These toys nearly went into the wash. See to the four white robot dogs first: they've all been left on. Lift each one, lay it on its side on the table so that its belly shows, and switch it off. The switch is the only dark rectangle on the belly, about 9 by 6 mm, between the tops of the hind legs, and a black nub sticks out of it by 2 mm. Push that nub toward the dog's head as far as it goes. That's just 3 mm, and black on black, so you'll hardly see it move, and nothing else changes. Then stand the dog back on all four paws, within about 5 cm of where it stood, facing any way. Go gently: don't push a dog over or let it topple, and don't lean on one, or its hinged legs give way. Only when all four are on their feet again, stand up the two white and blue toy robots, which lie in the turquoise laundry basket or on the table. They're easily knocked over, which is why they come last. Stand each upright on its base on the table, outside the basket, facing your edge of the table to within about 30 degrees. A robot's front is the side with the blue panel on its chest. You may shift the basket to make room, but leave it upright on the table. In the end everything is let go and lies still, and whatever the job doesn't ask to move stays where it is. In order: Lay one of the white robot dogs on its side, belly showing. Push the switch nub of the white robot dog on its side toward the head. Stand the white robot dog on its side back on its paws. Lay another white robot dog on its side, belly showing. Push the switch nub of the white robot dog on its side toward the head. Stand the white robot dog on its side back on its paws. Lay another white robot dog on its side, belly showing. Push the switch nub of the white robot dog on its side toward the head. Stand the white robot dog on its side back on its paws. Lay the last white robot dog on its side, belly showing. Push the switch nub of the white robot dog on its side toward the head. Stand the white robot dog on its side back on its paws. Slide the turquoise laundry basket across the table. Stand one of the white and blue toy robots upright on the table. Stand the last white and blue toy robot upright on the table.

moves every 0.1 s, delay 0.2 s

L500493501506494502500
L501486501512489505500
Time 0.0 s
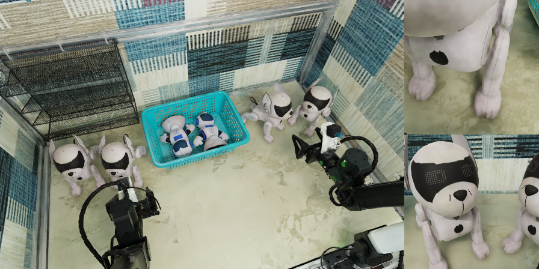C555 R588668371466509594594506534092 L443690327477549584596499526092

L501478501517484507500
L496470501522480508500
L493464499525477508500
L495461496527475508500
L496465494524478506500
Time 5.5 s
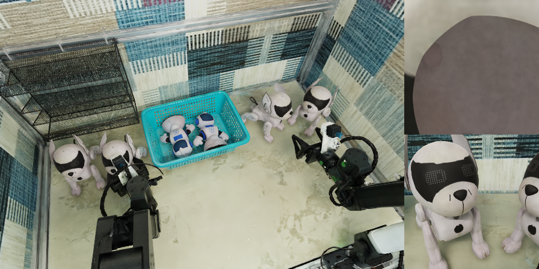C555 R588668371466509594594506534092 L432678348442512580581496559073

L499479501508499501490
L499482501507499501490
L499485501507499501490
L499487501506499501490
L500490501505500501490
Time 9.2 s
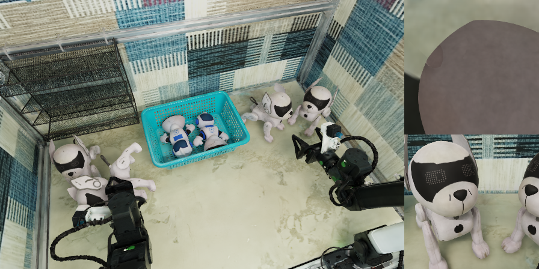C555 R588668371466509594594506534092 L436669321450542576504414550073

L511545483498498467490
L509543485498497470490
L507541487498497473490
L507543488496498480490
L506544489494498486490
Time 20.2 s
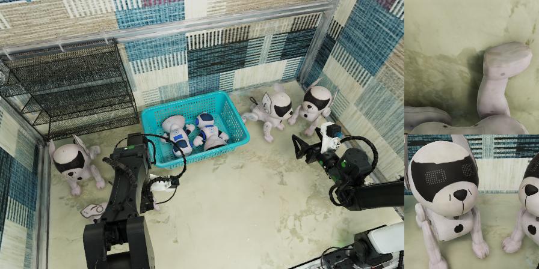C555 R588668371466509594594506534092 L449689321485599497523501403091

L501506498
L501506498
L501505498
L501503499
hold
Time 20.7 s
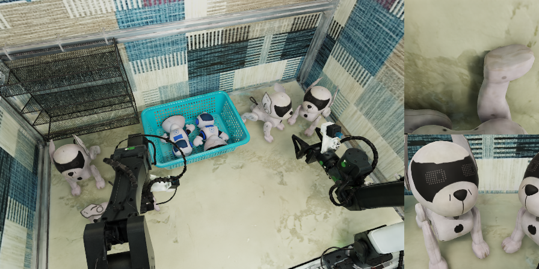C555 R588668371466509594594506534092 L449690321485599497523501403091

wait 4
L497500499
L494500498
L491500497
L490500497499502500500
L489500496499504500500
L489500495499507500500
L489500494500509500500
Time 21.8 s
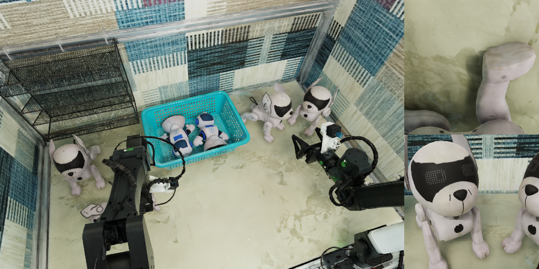C555 R588668371466509594594506534092 L448691321485599497523500403091

L488498492500510500500
L489495494501508501500
L489491495502508501500
L489490494502508502500
L490490493501507502500
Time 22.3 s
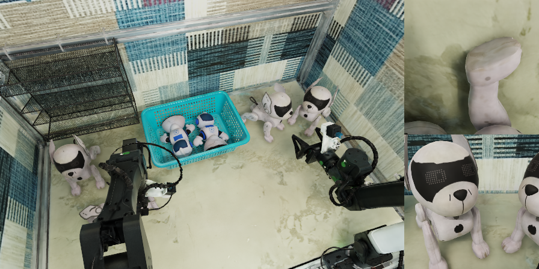C555 R588668371466509594594506534092 L446693319486599497514499401091

L490490494501506502500
L490491494501504502491
L490491494501503502491
L490491495501502502484
L491491495501501502485
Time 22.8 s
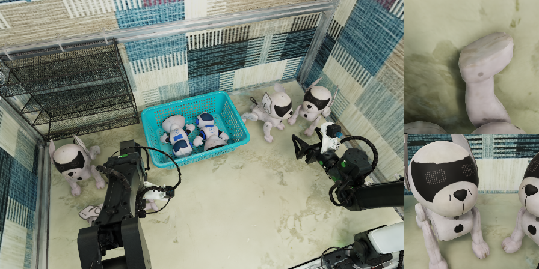C555 R588668371466509594594506534092 L445693318486599498508499400091

L491491495501501503482
L491491495501501503482
L491491495501501503483
L491491496
L494491498501500503490
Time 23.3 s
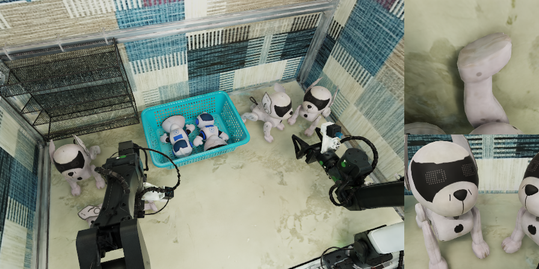C555 R588668371466509594594506534092 L445693318487599498507499400088

L496491500
L499492502
L500494502
L500496503
L501498503
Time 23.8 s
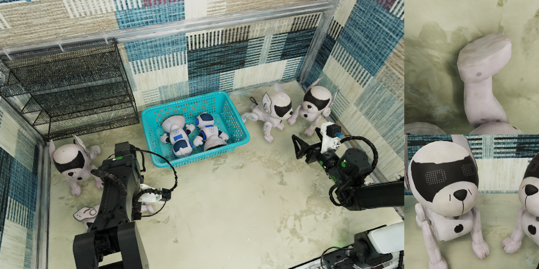C555 R588668371466509594594506534092 L443692316485599498507499400088

L501499503
L500499503
L500499503
L500499503
L500499503
L500499503
L500499503
L500499503
L500499502
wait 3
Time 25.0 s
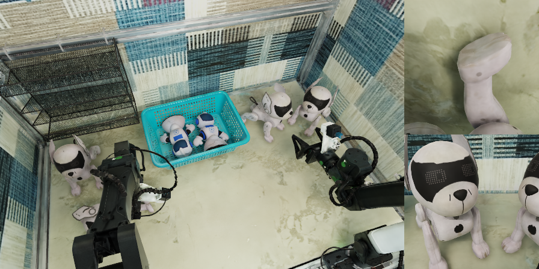C555 R588668371466509594594506534092 L442691317484599499507500400088

L501500501500500500514
L501500501500500500505
L506497502500496500500
L513495502498492498500
L512486499497492497500
L507479494496494497500
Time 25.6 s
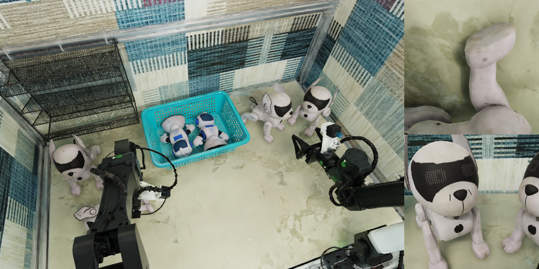C555 R588668371466509594594506534092 L442689318482598500508502400091

L501474490495496496500
L498469489494498496500
L496467491495499497500
L495470492496499497500
L499488488494500496500
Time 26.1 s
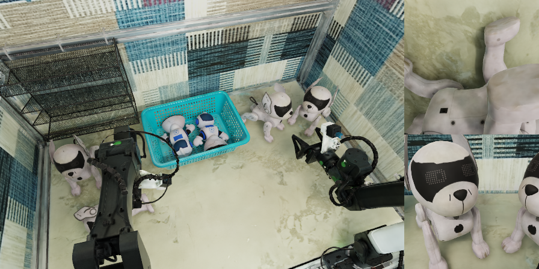C555 R588668371466509594594506534092 L443675321482598502513505401091

L501501487493500496500
L503510488493501496500
L503511492494501496500
L502510494495501496500
L502510495495501496500
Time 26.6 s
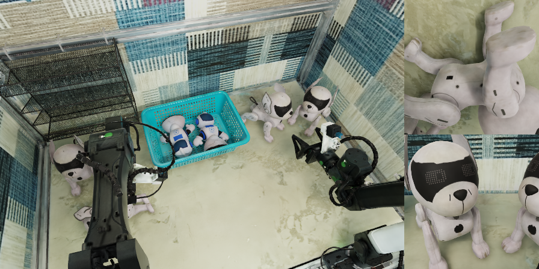C555 R588668371466509594594506534092 L442667320482598502515505401091

L502510496496501497500
L502510498497501497500
L502509499497501498500
L502509499498500498500
L502507499
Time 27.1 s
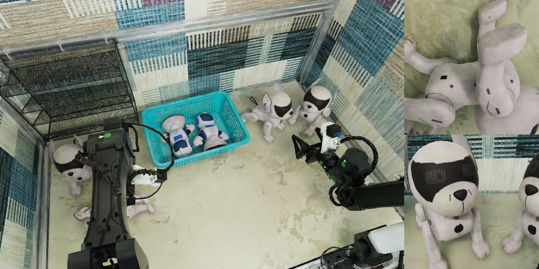C555 R588668371466509594594506534092 L442668319482598500514502401091

L501504499
hold
hold
hold
L500500501504476500500
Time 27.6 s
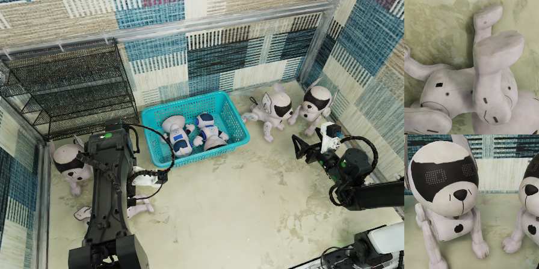C555 R588668371466509594594506534092 L442670319484599498514500401091

L500500500508453501500
L500500500511434501500
L499500500512424501500
L499499500513419501500
L500499500514416501500
L500498500514415502500
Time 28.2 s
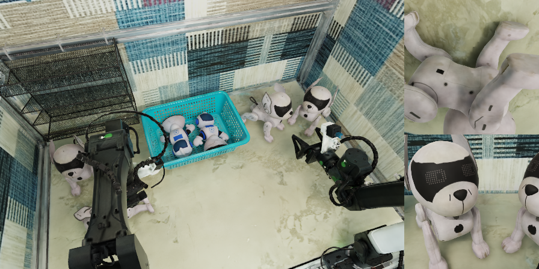C555 R588668371466509594594506534092 L443670318485599497566508425091

L500498500514415502500
L499498500514414502500
L499498500514414502500
L499498500514414502500
L499498500514414502500
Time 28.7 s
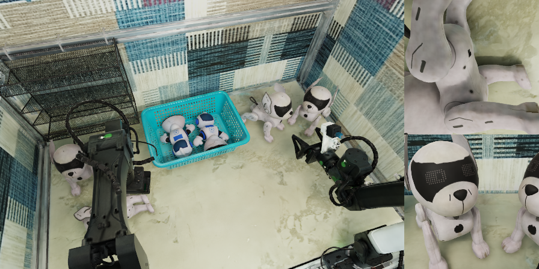C555 R588668371466509594594506534092 L444671317486599498598514516091

L499498500514414502500
L499498500514414502500
L499498500514414502500
L499498500514414502500
L497498495518435501500
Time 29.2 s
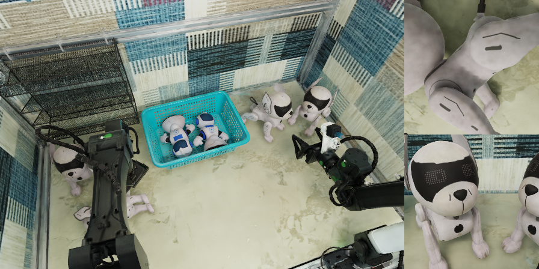C555 R588668371466509594594506534092 L445671318486599498537507593091

L495499489522456500500
L494494485527473501500
L492482490534483503500
L492480495537488505500
L492484496536491505500
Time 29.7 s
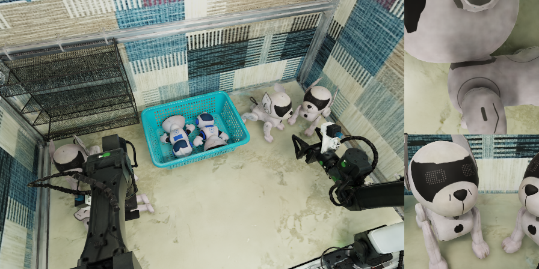C555 R588668371466509594594506534092 L445675312486599505472491596091

L492489493535492505500
L492490491534492505500
L494487499527494505500
L494485503525495505500
L494487505523496505500
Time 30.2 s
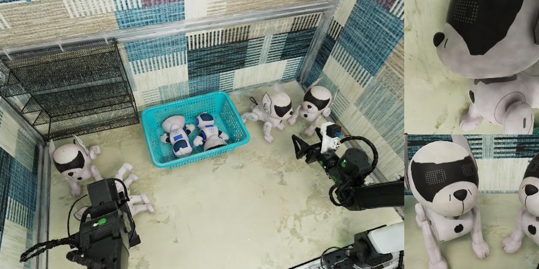C555 R588668371466509594594506534092 L444676301481591537461459582091

L494492498521496505500
L495489498519496505500
L494484505516498505500
L494484507515498504500
L495486506515498504500
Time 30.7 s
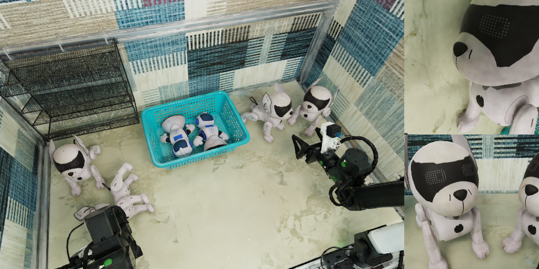C555 R588668371466509594594506534092 L443678296477582552458444571091

L496488503516497504500
L496486502517497505500
L495484503517497505500
L495484505515497505500
L495483507512498504500
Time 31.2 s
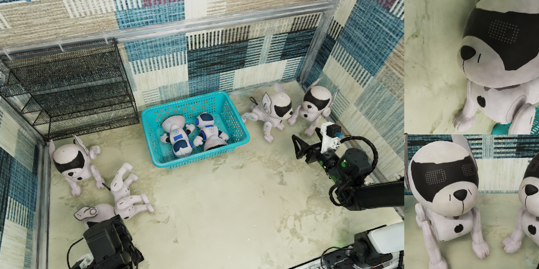C555 R588668371466509594594506534092 L443678294474576560457436564091

L495483509510499504500
L494484509509499504500
L495484509508499504500
L495485508508499504500
L496486507507499503500
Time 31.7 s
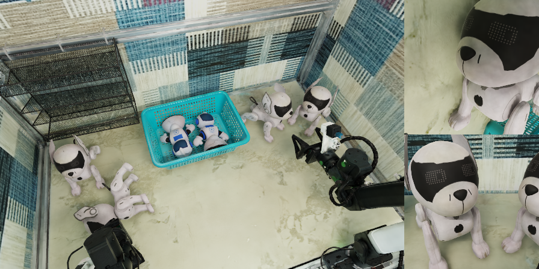C555 R588668371466509594594506534092 L443678293473572564457432559091

L497490505505500502500
L498495503
L499498501
hold
hold
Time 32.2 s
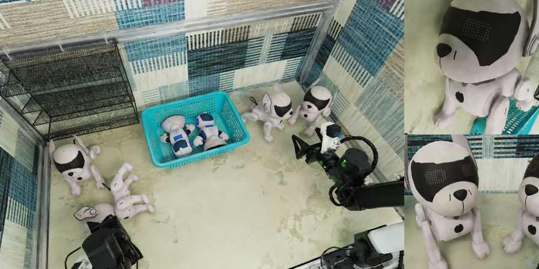C555 R588668371466509594594506534092 L442674295470567568458427554091

hold
L495507511500500501500
L490514522501500502500
L485520531502500502500
L483524535503499503500
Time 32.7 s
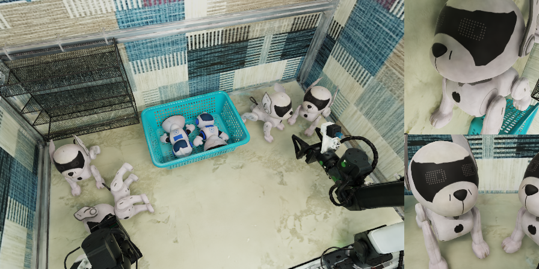C555 R588668371466509594594506534092 L441674297470566569459426553091

L483520535504499503500
L483516535505499504500
L485513530504498504500
L488512524503498503500
L491504519504499503500
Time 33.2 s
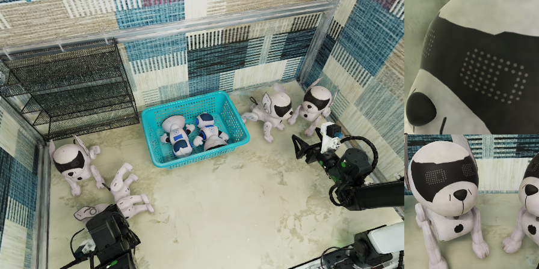C555 R588668371466509594594506534092 L437689307472570566457430557091

L491501516503499503500
L493498512503499503500
L495497509502499503500
L496495507
L497496505
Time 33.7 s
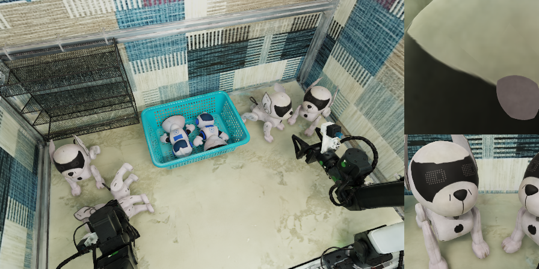C555 R588668371466509594594506534092 L434693312472568567458428555091

L497497505500499501495
L497498504500499501495
L497498504500499501480
L498497503500499501483
L499499502500499500460
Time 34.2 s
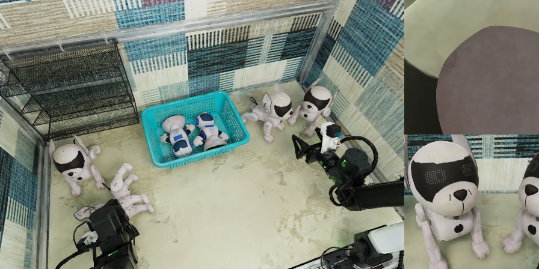C555 R588668371466509594594506534092 L434693313471568568459427555083

L500502500499500500460
L501494499499500500460
L501485498499500500460
L501478498
L500471499
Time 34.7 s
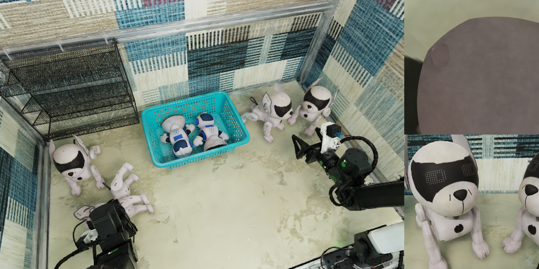C555 R588668371466509594594506534092 L433692314470568567458427554073

L499473502503500502490
L497476505505501503490
L497479507506501503490
L496480508507501504490
L496478510508501504490
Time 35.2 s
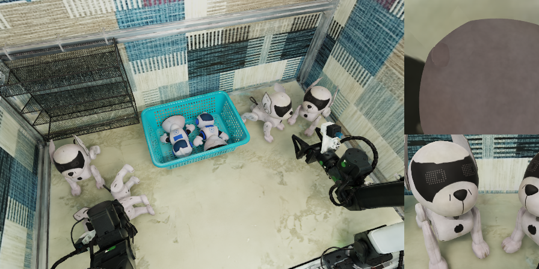C555 R588668371466509594594506534092 L435690312472572563456432558073

L495478510508501504490
L495479509507501504490
L496483509506501503490
L498488507505501502490
L499494505503501502490
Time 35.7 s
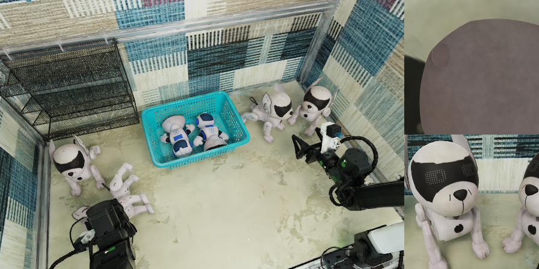C555 R588668371466509594594506534092 L434687312471570565457430556073

L500497503
L500498502
hold
hold
hold
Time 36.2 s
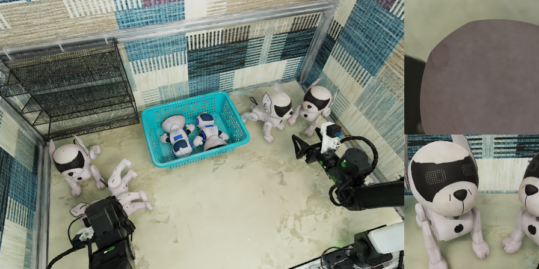C555 R588668371466509594594506534092 L434684314469567567459427554073

hold
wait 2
L499495501497501507490
L498489503494503515490
L495482505492503522490
L490478505491502526490
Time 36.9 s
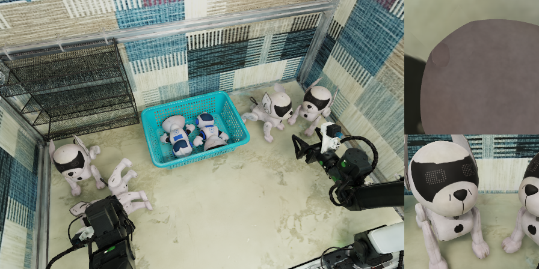C555 R588668371466509594594506534092 L434684314469567568462426555073

L486478504490501528490
L485480502488500529490
L485481503487500530490
L485481505487501530490
L485482507487501530490
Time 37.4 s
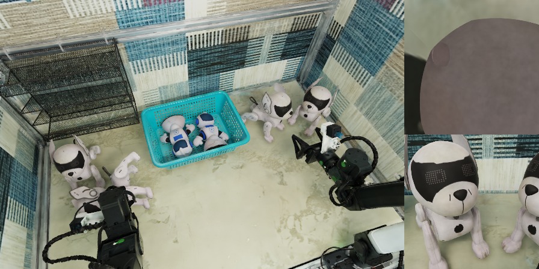C555 R588668371466509594594506534092 L434677318456560566489423563072

L485483509487501530490
L486483511488501530490
L486481512489501531490
L484480513490500532490
L484480514491499532490
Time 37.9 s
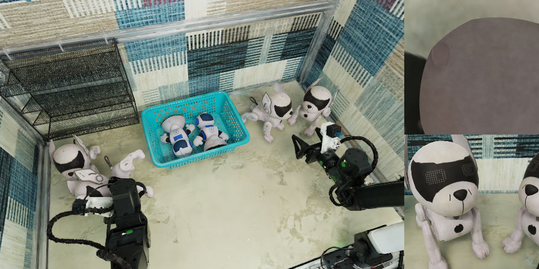C555 R588668371466509594594506534092 L433671323443551564520433571072

L485482516491499532490
L486484518492499532490
L490488521493501532490
L493490523493502531490
L498494527495505530490
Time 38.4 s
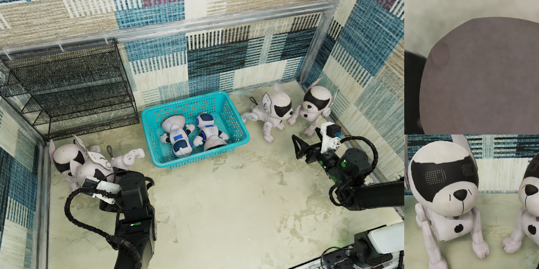C555 R588668371466509594594506534092 L430668329432536564547453575072

L502497528496507529490
L505498529499510527490
L509497529502512526490
L508501524504513522490
L508506519504512518490
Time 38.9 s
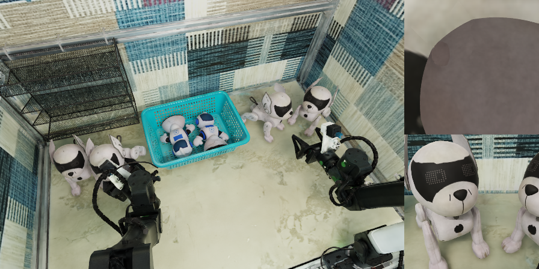C555 R588668371466509594594506534092 L431670341432518571568479570072

L505503510504508512490
L503505504504505507490
L501507500503502504490
L499513498
L498519496
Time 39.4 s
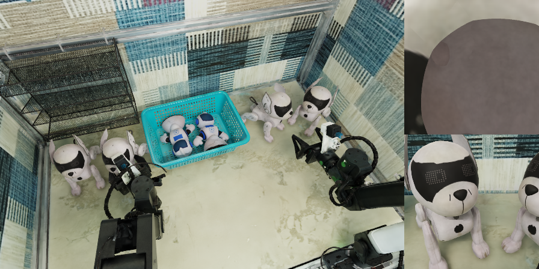C555 R588668371466509594594506534092 L434672348440505580579491561072

L498519496
L498517495
L498517495
L498517494
L498516494
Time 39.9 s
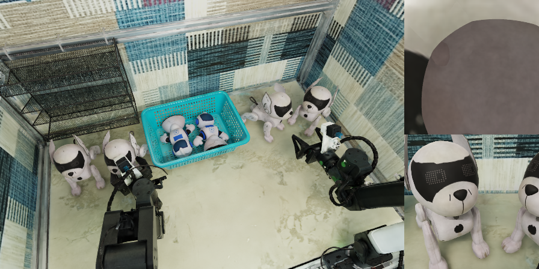C555 R588668371466509594594506534092 L434675348440504580580492560072

L498514494
L498511494
L498511494
L498511494
L498512494
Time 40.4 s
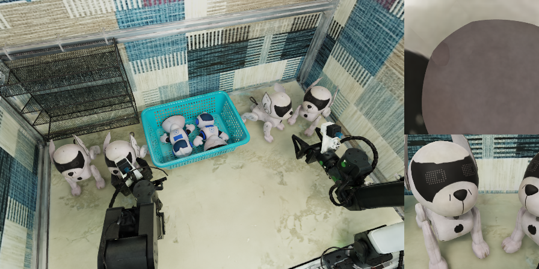C555 R588668371466509594594506534092 L434677349440503580580491560072

L498511495
L498507497
L499502499
hold
hold
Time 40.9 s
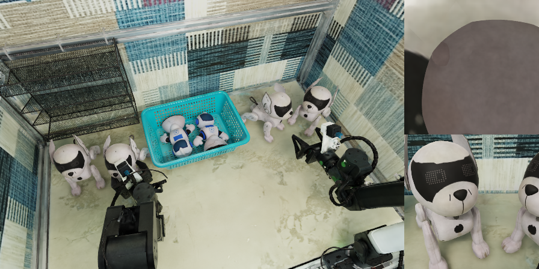C555 R588668371466509594594506534092 L433679347440504580579492560072

hold
L500502499499500499514
L500501499499500499508
L501502499499500499519
L501507499496500499510
